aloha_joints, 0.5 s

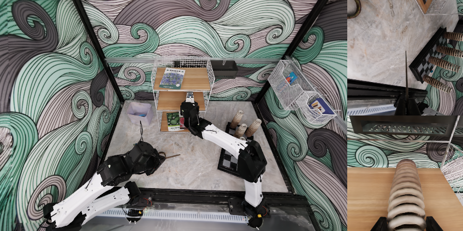R joints 45 117 98 2 44 10, 484 27 283, 98 1 -20, 2 -100 4, 43. L joints -48 42 56 -60 0 -91, 141 145 246, 47 -53 -71, 48 -53 70, 3. Camera -101 60 897, 61 7 -79, 8 -100 -2
[-0.843, 0.728, 0.983, -1.055, 0.000, -1.582, 0.03, 0.794, 2.041, 1.707, 0.031, 0.769, 0.173, 0.46]

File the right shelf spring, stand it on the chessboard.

[-0.843, 0.728, 0.983, -1.055, 0.000, -1.582, 0.00, 0.927, 1.788, 1.572, -0.121, 0.857, 0.250, 0.24]
